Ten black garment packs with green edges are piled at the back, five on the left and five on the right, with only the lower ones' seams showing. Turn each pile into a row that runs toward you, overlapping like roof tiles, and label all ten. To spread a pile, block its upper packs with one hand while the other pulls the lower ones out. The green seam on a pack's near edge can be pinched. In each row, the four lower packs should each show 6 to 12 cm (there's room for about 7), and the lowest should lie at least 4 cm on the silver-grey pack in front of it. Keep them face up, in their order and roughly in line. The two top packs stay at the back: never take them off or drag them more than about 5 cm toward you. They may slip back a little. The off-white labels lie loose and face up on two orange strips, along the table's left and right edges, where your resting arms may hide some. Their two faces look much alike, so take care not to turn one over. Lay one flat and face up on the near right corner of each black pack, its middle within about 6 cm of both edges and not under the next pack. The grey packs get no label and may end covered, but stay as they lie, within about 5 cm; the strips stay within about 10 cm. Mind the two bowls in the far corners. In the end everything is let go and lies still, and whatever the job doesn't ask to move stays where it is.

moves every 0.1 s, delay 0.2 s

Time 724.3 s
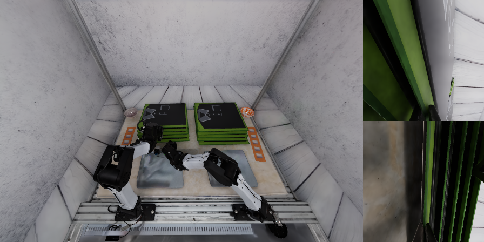C549 R477689366477536590495407536005 L463674386515548586514413546007

R501500496 L499487499495497493500
R501501492 L500491498497498495500
R502501484501501500496 L500495498498499496500
R502502476 L500497498499499497500
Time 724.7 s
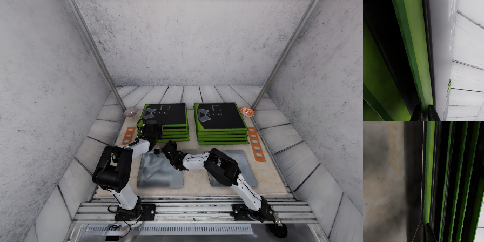C549 R477689366477536590495407536005 L463672386515551585508414550006

R502501470 L500499498
R501497466 L500500498499500498507
R500495464 L499501498
R500496461500501500496 L499502498
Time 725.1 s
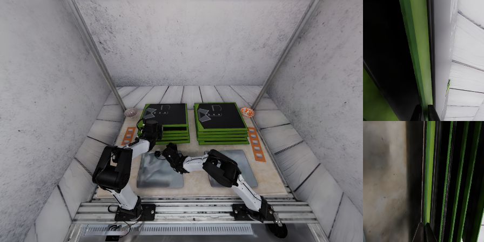C549 R478691363477535591495406535005 L463672386515551585506414551006

R499497464 L499502498
R499497468 L499503498
R498497476 L499503498
R498497481 L499503498
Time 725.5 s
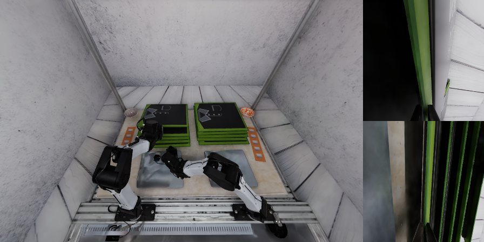C549 R478691356479534592495406534005 L463672386516551585506414551005

R498497484 L498503498
R498496485 L498503498
R498496486 L498503498
R498496486 L499503498
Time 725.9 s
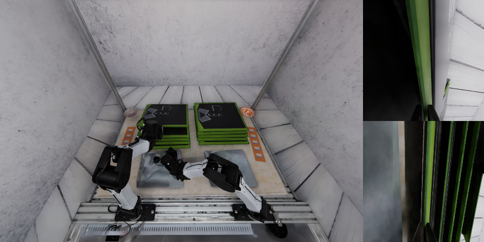C549 R478691354479534592496406533005 L463672386516551585506414551005

R498496488 L499503498
R498497491 L499502499
R498497496 L499502499
R498497500
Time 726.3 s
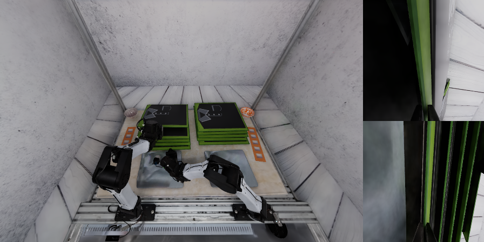C549 R478691350479534592496406534005 L463673386516551585505414551005

R499497501
R499497502
R499497502
R499497502
R499497502
R499497502
R498497501
R498497501
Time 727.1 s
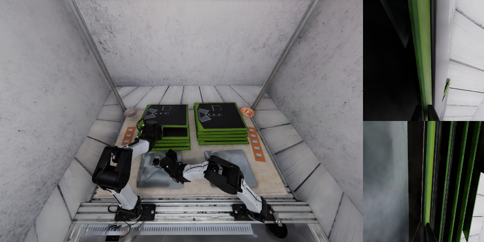C549 R478690350479535591496406535005 L463673386516551585505414551005

R499497502
R498497502
R498498502
R498498501
R499498501
R498498501
R499498501
R498498501 L500504497496502501517
R498498501 L501507495493503502517
R499498501 L502504489487505504510
R499498501 L504495485484506505500
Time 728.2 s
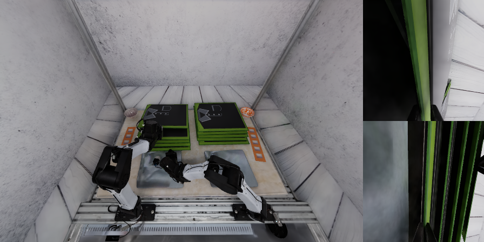C549 R478690350479535591495406535005 L462674385516553583506415553016

R499498501 L508480479490509503500
R499498501 L511472471496511501500
R499498501 L522479462505521496500
R499498501 L533491457512530493500
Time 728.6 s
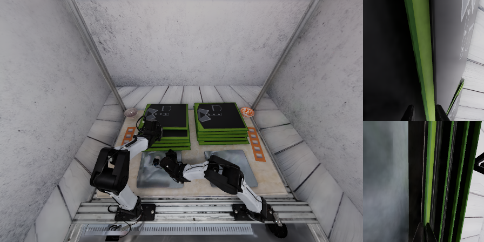C549 R478690350479535591495406535005 L463672379518563575511423563021

R499498501 L540501458515535491500
R499498501 L543495466520536489500
R499498501 L538481480521530490500
R499498501 L531471489522524491500
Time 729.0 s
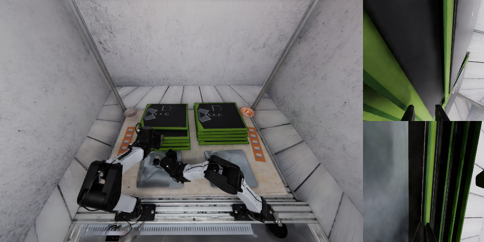C549 R478690350479535591495406535005 L469676365539560570518420557021

R499498501 L521469498518516494500
R499498501 L513473502514510497500
R499498501 L508479503511506498500
R499498500 L506484503508505499500
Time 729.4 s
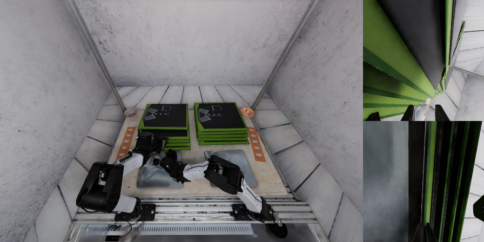C549 R478690350479535591494406535005 L476674360557548567521413544021

R499498500 L505486503507504500500
R499498501 L504488502506503500500
R499498500 L503489503505502500500
R499498500 L503490503504502500500
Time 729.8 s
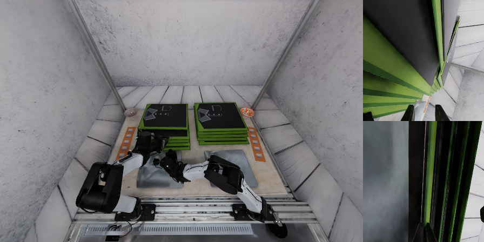C549 R478690350479535591494406535005 L477672360560544567522411540021

R499498501 L502494502
R499498501 L501496502
R499498500 L501496502
L500497502
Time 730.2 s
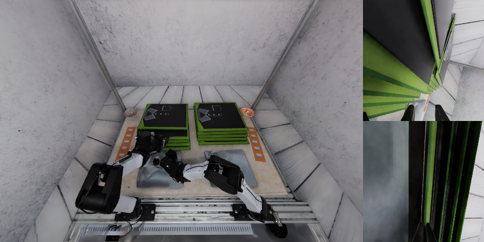C549 R478690350479535591494406535005 L478671360561542567522410537021

L500497502
R500498501
R500498501
R499498501
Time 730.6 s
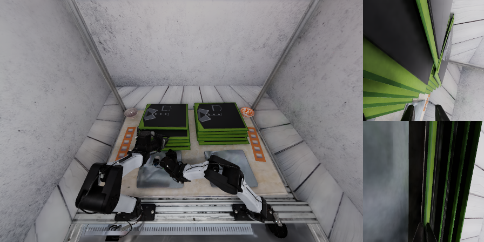C549 R478690350479535591494406535005 L478670360561542567522409536021

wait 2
L500508501
L499514502
L500521502
L499530501
L499531499
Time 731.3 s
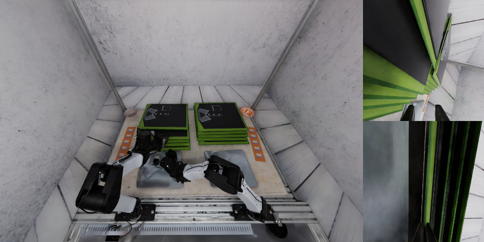C549 R478690350478535591494406535005 L478669361562540568522409534021

L499527497
L498519497
L498514497
L498514496
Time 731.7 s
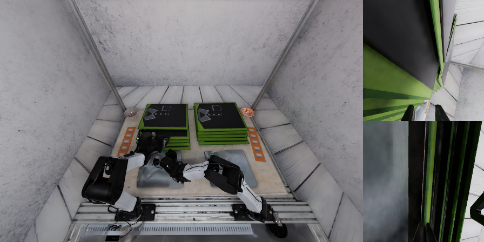C549 R478690350478535591494406535005 L478674362562540568522409534021

L498516495497499500500
L498517494496499500500
L498517494496499500500
L499515495496499500500
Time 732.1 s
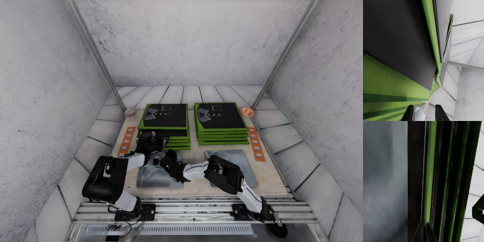C549 R478690350478535591494406535005 L478674362562539569522408532021

L499508498
L499502500
hold
hold
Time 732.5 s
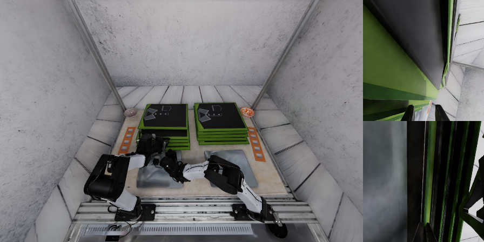C549 R478690350478535591495406535005 L478678361561541567522409535021

hold
hold
L495502503500497502500
L491503506500494503500
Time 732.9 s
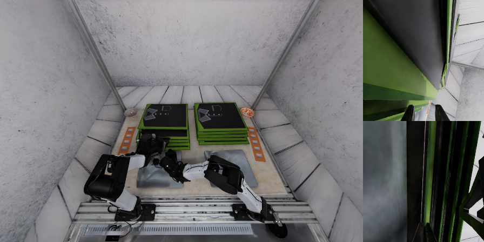C549 R478690350478535591495406535005 L478678361561541567522409535021

L487504508500491505500
L484504509500490506500
L486504508500491505500
L489503506500493504500
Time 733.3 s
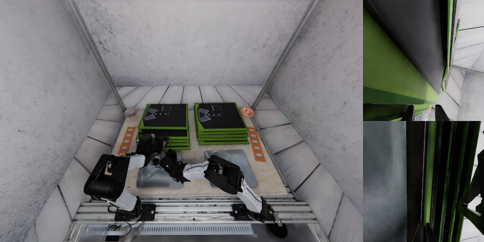C549 R478690350478535591495406535005 L476678363556542571522409536021

L493502504500495503500
L495502502500497502500
L497502501
L498501500
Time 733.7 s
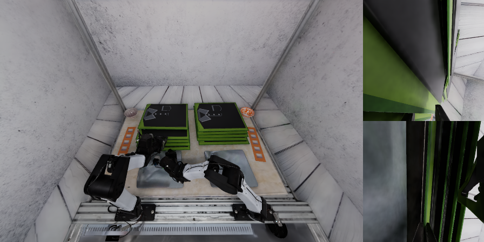C549 R478690350478535591495406535005 L473679364551543574523410537021

hold
hold
hold
L500501500500500501485
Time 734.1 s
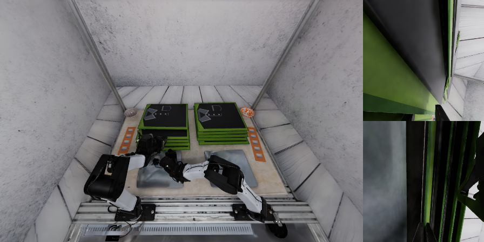C549 R478690350478535591495406535005 L473679364550544575523410537021

L500501500500500501485
L500500500500500501493
L501498501
L501498501
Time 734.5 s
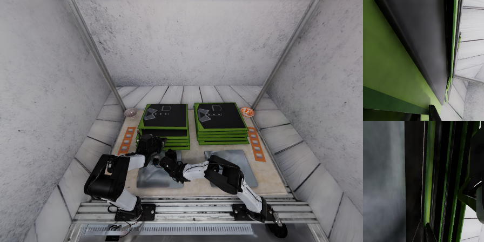C549 R478690350478535591495406535005 L473680364550544575522410538008

L501498501
R501501499 L500494501499500499500
R501502499 L500489501496500498500
L499485501494499496500
R501502499 L499481501493499495500
R501502496 L499483501495499496500
R502502492 L500486501497499496500
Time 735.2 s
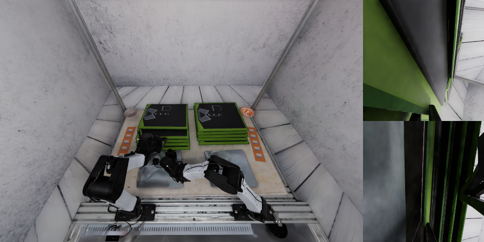C549 R478690350478535591496406534005 L472679364549547573522412542008

R502502485 L500489501498499497500
R502502477 L500491501499500497500
R503503471 L501491502499500497500
R505504465 L501491503500500497500
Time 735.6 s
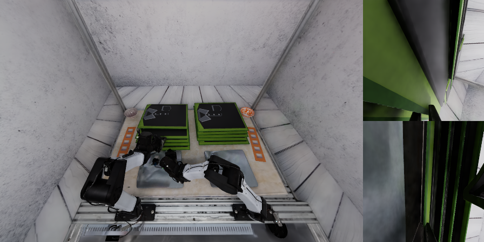C549 R477689350478534591496406534005 L472678364549549572521413546007

R506504462 L501491504500500497500
R506503462498500497496 L501490504500500497500
R507504467498500497496 L501490505501500497500
R508505472498500496497 L501489505501500497500
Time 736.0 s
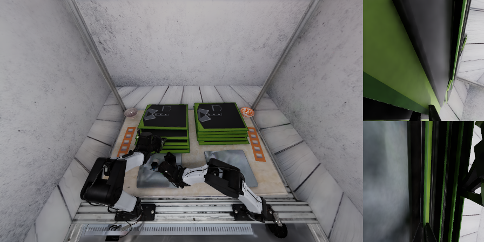C549 R476689343478532592498406533004 L472679363549551571521414547007

R509507479498500496497 L501489505501499497500
R509508484498500495497 L501489506501499497500
R509508487498500495497 L501489506501499497500
R509508487498500495497 L501490505502500497500
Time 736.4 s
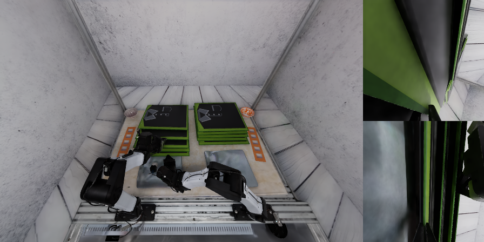C549 R476688338477532592499405532004 L472679363549551570520415548007

R509508487498500495497 L501492504502500498500
R509508488498500495497 L501493503
R509508489498500495497 L501494502
R508508493498500495497 L501495502
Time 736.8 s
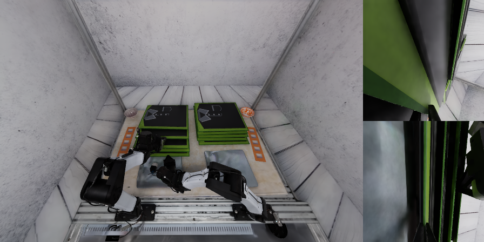C549 R476688337477532592499405533004 L472678364550551570519415548007

R507509498498500495497 L500497501
R506509500498500495497 L500497500
R506510501499500495497 L500497500
R506510501499500495497 L500498500
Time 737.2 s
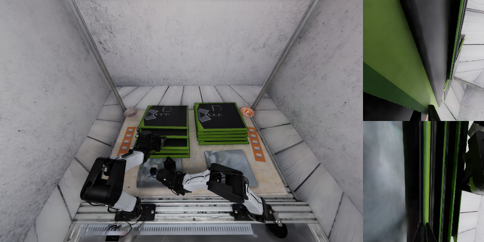C549 R476687335477532592499406533004 L472677365550550571518414548006

R505509501499500495497 L500498500
R505508501499500496497
R504508501499500496497
R504507501499500496497
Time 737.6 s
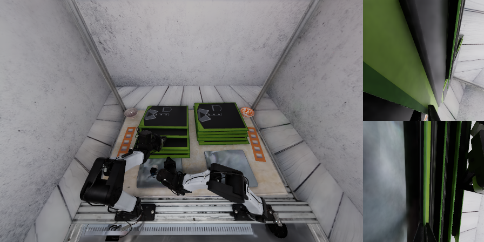C549 R477688335477533592499406533004 L472676365550549571518414547006

R504507501499500497497
R503506501499500497497 L500502499
R503506502499500497497 L500502499
R503505502 L500502499
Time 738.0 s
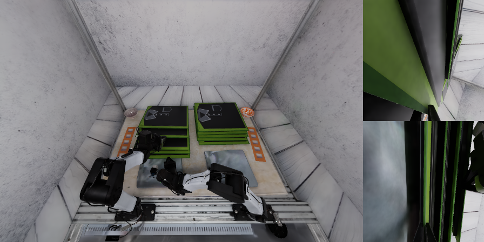C549 R477688335477533592499406534004 L472676365550549571518413547006

R502504502 L500502499
R501504501 L500502499
R501503500 L500502499
R500503500 L500502499
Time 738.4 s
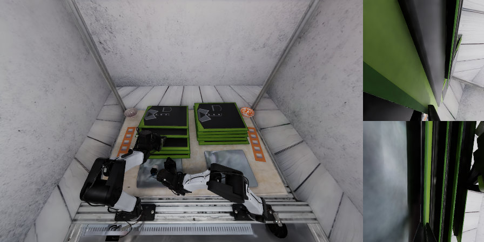C549 R477688335477534591498406534004 L472676365550549571518413546006

R500502500 L500502499
R500502500 L500505499497501503516
L501507498495502506516
L501507493489504510510
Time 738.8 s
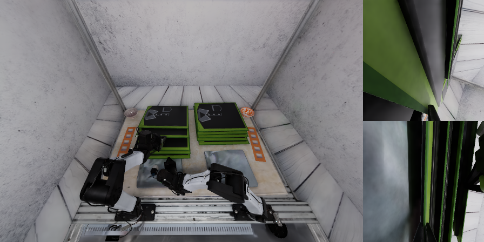C549 R477689334477534591497406534004 L472676365550549571518413546009

L502505489484504514500
L499493481486503511500
L496486471488501508500
L481495457496497501500
